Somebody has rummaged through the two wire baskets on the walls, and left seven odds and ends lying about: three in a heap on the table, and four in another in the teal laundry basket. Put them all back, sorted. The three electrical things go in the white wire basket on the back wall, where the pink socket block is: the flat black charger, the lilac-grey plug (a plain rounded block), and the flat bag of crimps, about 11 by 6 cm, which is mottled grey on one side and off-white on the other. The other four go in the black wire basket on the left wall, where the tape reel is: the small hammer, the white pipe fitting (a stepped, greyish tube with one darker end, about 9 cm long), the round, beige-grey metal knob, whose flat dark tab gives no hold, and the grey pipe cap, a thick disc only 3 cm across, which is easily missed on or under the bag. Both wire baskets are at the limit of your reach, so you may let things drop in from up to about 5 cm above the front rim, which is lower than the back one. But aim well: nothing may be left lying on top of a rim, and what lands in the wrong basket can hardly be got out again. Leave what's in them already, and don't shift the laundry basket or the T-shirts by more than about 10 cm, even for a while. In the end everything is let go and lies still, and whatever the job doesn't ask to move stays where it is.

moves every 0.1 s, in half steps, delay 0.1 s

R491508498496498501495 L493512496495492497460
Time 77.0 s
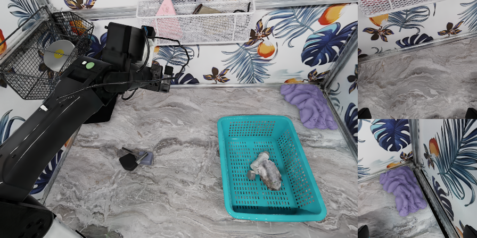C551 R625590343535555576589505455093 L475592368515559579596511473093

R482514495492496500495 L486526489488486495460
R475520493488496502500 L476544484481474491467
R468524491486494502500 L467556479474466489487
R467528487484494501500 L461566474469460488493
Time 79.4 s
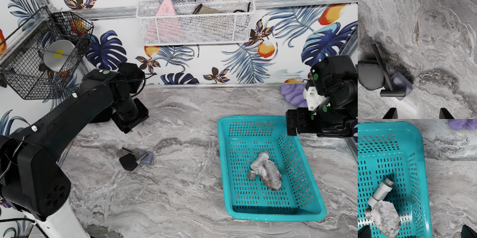C551 R580625330511596526599492487089 L452637352496598520575490565041

R457542469469496501500 L478540463474478495500
R462532472473498502500 L482536466474480497500
R467526474476498503500 L483532465476482497500
R466522477478498502500 L483530465476484497500
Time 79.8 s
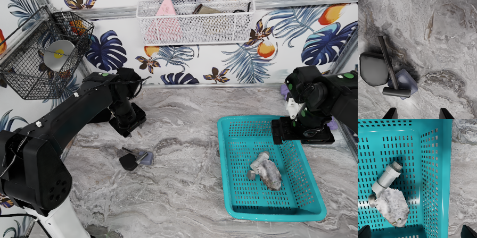C551 R573632327511599513599490492089 L450641350498599513569492572041

R468520478482498503500 L482528466477484499500
R473516479484500503500 L484526467479486500500
R476512482484500503500 L484524467479488500500
R480514481484500503500 L486522469479490500500
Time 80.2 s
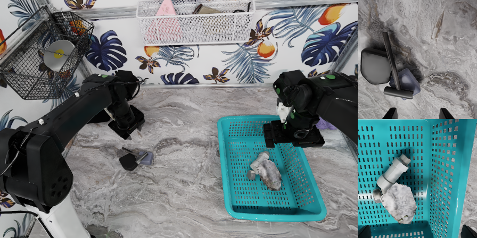C551 R569635326510599508599490495089 L449644349500600508564494576041

R480512483486500502500 L485520471481490499500
R480508483486500502500 L487520470482492501500
R480508483486500502500 L486518469482492501500
R482510482486500502500 L487518470482492501500
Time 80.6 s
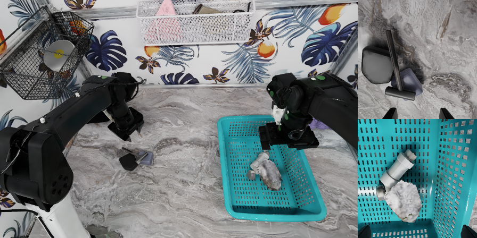C551 R566637326509599504600491497089 L448645348501600506562494578041

R489506483488502502500 L487516470482492501500
R493500483492502502500 L488514472482494503500
R495498485492502500500 L490512472484496503500
R496498487492502500500 L490510472484496503500
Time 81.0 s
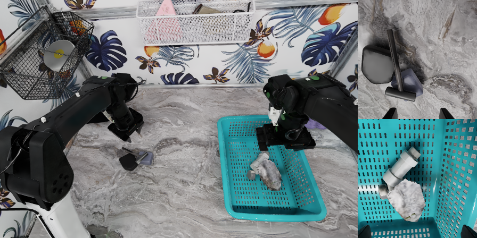C551 R565638326509600502600491497089 L448646348502600505561495579041

R496498487492502500500 L490510472484496503500
R496498487492502500500 L490508474487496504500
R497500488494502502500 L492506481490498503500
R497500490 L497502488
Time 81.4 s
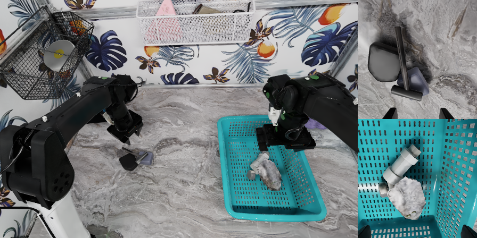C551 R565638324509600500600491497089 L447647346501600500559500580041

R498500494 L496500495
hold
hold
hold
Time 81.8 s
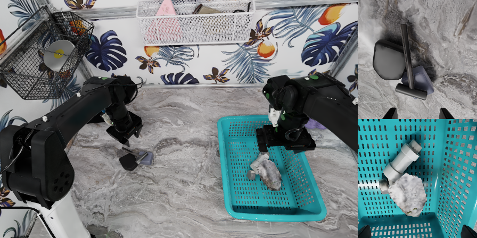C551 R565638324508600498600492496089 L446647345500600498559501581041

hold
R501512496501490504494 L498508499500498500500
R498524488500482506494 L497514497500496500500
R500540479500470513500 L494520495502492499500
R501544475501462516500 L496518501506490498500
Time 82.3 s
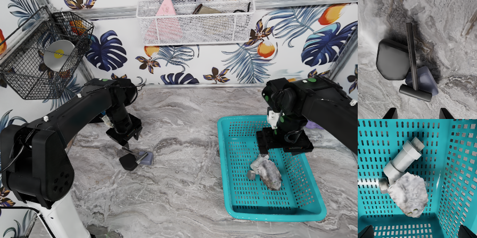C551 R564642321507600495600493502084 L446650342500600495558505581041

R498542480506456521500 L498514507508490500500
R500542485509454522500 L499508511512490498500
R498548494510464518500 L499522511512492498500
R496552501510474514500 L497534509512492498500
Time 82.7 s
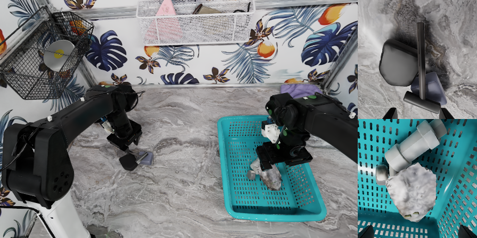C551 R565651316499600493598502520084 L445656340499600492554507584041

R496536507511482509500 L500522513514494498500
R497532511511490507500 L502516522516496497500
R500532513510494505500 L504512528518498497500
R500532508507496504500 L504512526516498497500
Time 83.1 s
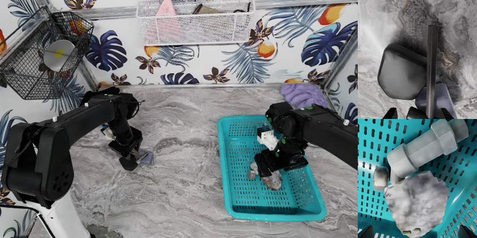C551 R564657316496600495596505526084 L444662339499600493552507585041

R501532504506496505500 L504512522512498498500
R502530506505496503500 L504510522512498498500
R501530504 L504512520510500499500
R502526501 L503512516508500500500
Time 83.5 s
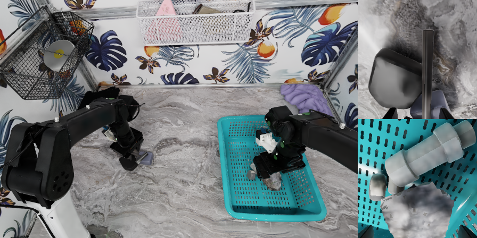C551 R563660316496600497596505526084 L444664340500600495552504585041

R502526501 L503512516508500500500
R502526499 L503514516506500498500
R502530499 L502518514
R503524497 L504514513
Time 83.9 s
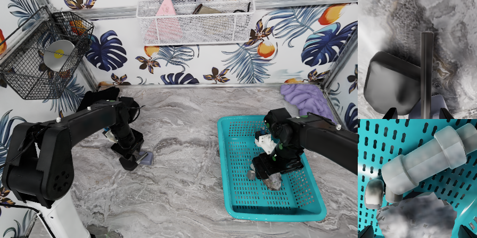C551 R563663317496600498596505526084 L444666340500600496552504585041

R503518497 L503508512506500500500
R501512498 L503502512506500498500
R503510497 L503502510
R503510495 L503500510
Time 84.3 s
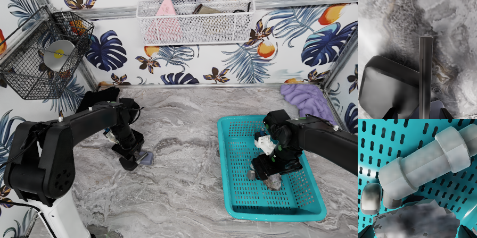C551 R563664317496600498596505526084 L444667341500600496552503586041

R503510495 L505500509
R503508495 L504500507
R502504499 L504500505
L503500503
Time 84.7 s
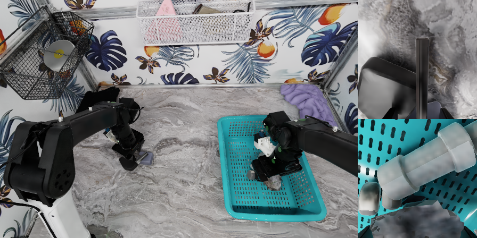C551 R563665316495600497596505528084 L444668341500600498552502586041

hold
hold
hold
hold
R499502498500500500460 L502498499500500500460
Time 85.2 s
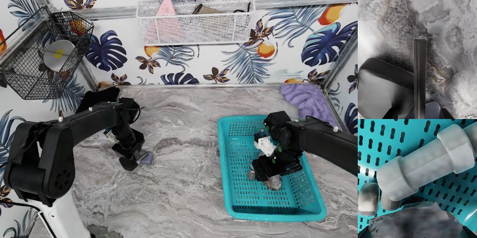C551 R563665317495600498596505528084 L444668342500600498552501586041

R500502500500500500460 L500498500500500500460
R502500499500500500460 L500498500500500500483
R502500499500500500460 L500498500500500500492
R502500499500500500460 L500498500500500500492
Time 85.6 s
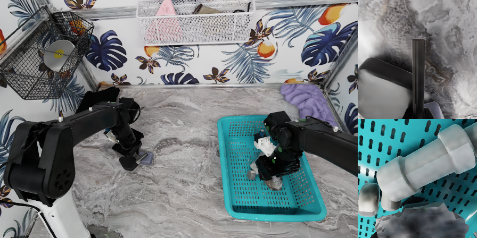C551 R564665317495600498596506528058 L444668342501600498552501586009

R499500498500500500460 L500498500500500500492
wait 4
R502470499 L500476500
R504438501 L500454500
R505396503 L496428501503502503492
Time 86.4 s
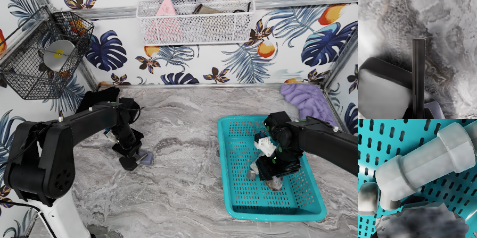C551 R564664315495600496596506528058 L444667341500600497551503586009

R507358508509502502490 L493406504507504504492
R506344507525502505490 L486390502512508507492
R509350495536502508490 L477380501515510510492
R504362499540502509490 L467378501522516517492
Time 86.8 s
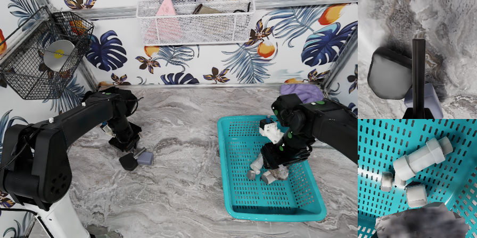C551 R565644319493599507596505527058 L444655343500600501553499585009

R497370518545502512490 L458382500525520522492
R488374545550502512490 L452386500526522526492
R483378563554502513490 L449384503529522527492
R480374575558502512490 L448384507531524528492
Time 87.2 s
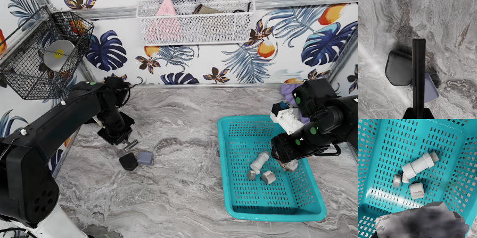C551 R564627321489596527596504528058 L440640343493599512561495579009

R477368584563504515490 L445382510531524528492
R476362587565504516490 L443382511533522528492
R474356589568506517490 L443380513533522528492
R472350588568504517490 L445380512536522529492
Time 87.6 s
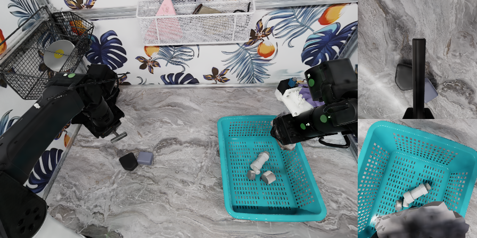C551 R562613332485586549596501527058 L434625344486595526569491572009

R470346588570504519490 L447378512536524529492
R470340588572504518490 L447376512536524529492
R476372566556504515490 L457404511528516523492
R478366565559504516490 L458402513530516524492
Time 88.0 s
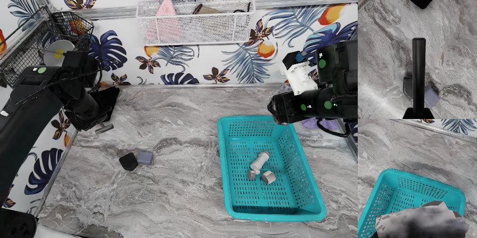C551 R559599342481570569596500527058 L428611344480590539577489562009

R479358571561504515490 L458400513530518524492
R476342580570506517490 L452382514537520527492
R480364565558504514490 L460396512533514521492
R481366568559506516490 L462390513536514523492
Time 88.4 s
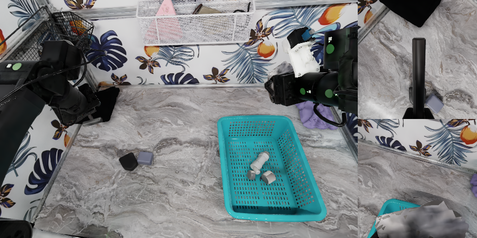C551 R556587351478553582596499527058 L423602344478585548583491555009

R483364576561506515490 L461384518538516524492
R479354592568506517490 L456372519541520525492
R483372570559506516490 L463390517538514522492
R483368570561506517490 L467382516540516522492
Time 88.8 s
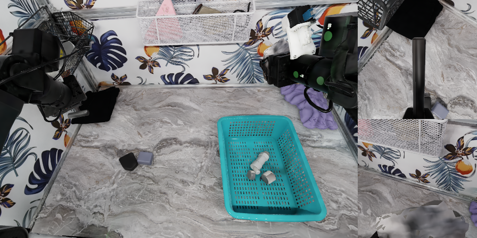C551 R554578362476537590597498526058 L418591345475578557588493548009

R484368572563506517490 L472384519539518520492
R483366582566506518490 L466374520544520520492
R486378573561506517490 L473382521543518519492
R487378569561506517490 L477384521541520519492
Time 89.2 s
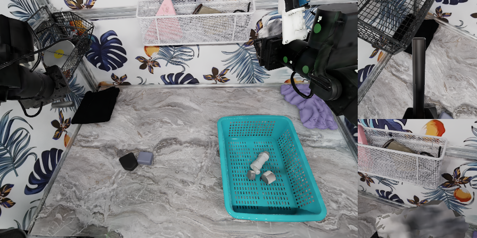C551 R551572375476519595597497525058 L413582346474571565591496541009

R487372569564506519490 L478382523543520519492
R487372562564506519490 L476384526543520519492
R486378565564506519490 L476390530541518519492
R486382565564504519490 L479392533541518519492
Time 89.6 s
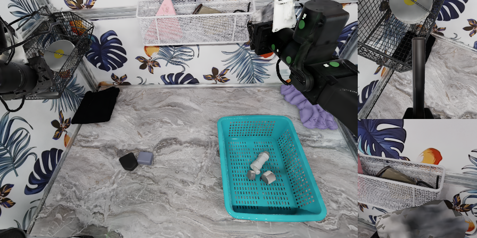C551 R549567388477500597597496523058 L409573347475564573594498534009

R488384558560504520490 L479396535539518518492
R489392555558504518490 L475402549536516514492
R491398553553504518490 L470408559531514514492
R491406547546504515490 L462420576531510514492
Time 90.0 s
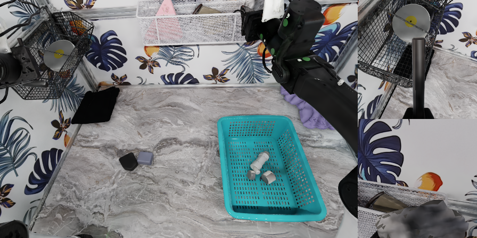C551 R547561402478480596598496522058 L404565351477556579596499529009

R494422535538504514490 L458432583531506514492
R495434526531502514490 L457438586533504511492
R494440523527502513490 L454436591537502512492
R495446525526502511490 L453430593542502515492
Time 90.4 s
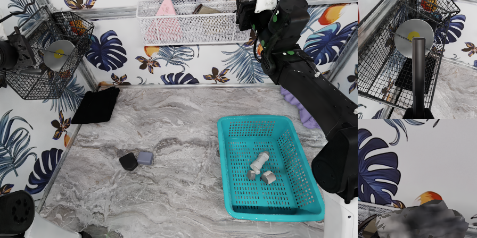C551 R545557410479470593598496521058 L397565363476554581596499529009

R495454525522502512490 L453426593544502516492
R498462513517502509490 L467422570542502515492
R498474513513502509490 L466430568538502514492
R498482513511502509490 L464442569533500513492
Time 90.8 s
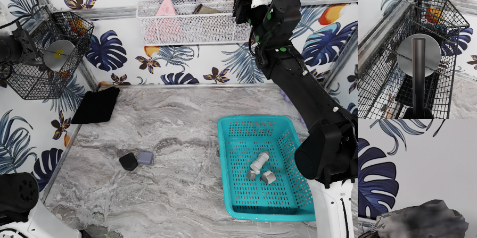C551 R544556415479464591598496521058 L392567373475550583596499530009

R496482516511502509490 L463448572529500512492
R498496513507502508490 L469480557519500509492
R497502511504502507490 L479498535515500508492
R499498504504502507490 L489492518515500508492
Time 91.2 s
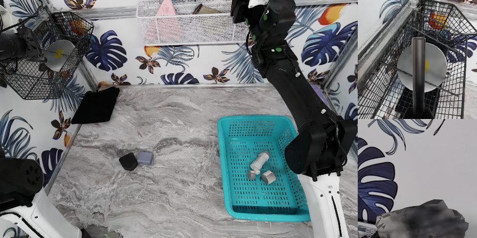C551 R543558419479462590598496521058 L388573381474551582595499531009

R499488498507502508490 L491484511514500506492
R501486496507502508490 L493456506519500509492
R502482493509502508490 L493446504519498509492
R501484496509502508490 L493452504519498509492
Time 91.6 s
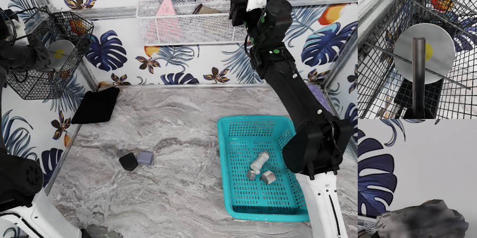C551 R543559420479463591598496521058 L387581382475556579595499531009

R501486496509502508490 L493456504517498508492
R501488498509502508490 L493462506515500508492
R501484496509502508490 L493460506515500508492
R501482496509502508490 L493464506514500506492
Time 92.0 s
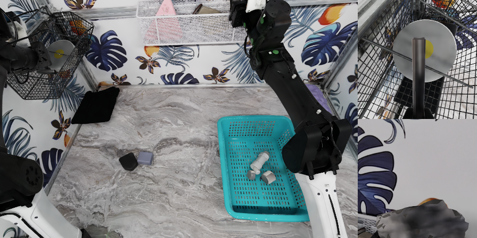C551 R543561421479464591598496521058 L387582382475557578595499531009

R502480493511502509490 L493466506512500507492
R502478493511502509490 L493470506510500505492
R502478493511502509490 L493474506507498504492
R502478493511502509490 L492470509508498506492
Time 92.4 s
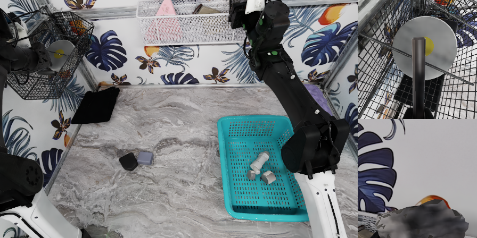C551 R543562421479465591598496521058 L388584381476560576595499531009

R502476491511502509490 L491464513512500507492
R503470489511502509490 L491460513514500506492
R502466487513502509490 L491458513517500508492
R503468489511502507490 L492456515517500508492
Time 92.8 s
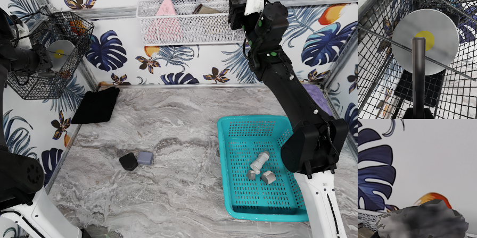C551 R543563422480464591598497520057 L388585381476562575595499531009

R499474490508500506490 L490456515517498508492
R498488494505500503490 L492456515517500508492
R496502499 L492464515514500506492
R497508503 L493478511510500505492
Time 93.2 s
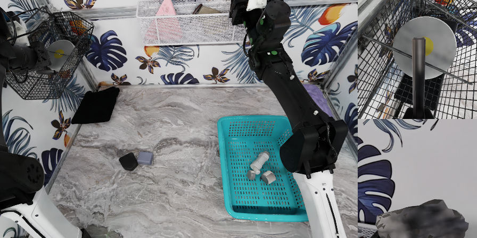C551 R544558420482458589598499520057 L387581382475558578595499531009

R497512505 L494486508507498504492
R497512505 L495494504
R497512505
R499512504 L498504499
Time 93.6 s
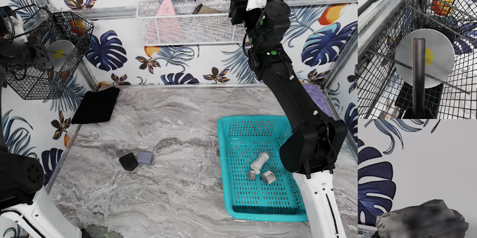C551 R543558420482458589598499520057 L387578383474554580595500531009

R499510504 L499508498
R499504502 L501508498
R499494498 L501508498
R501494498 L501506498
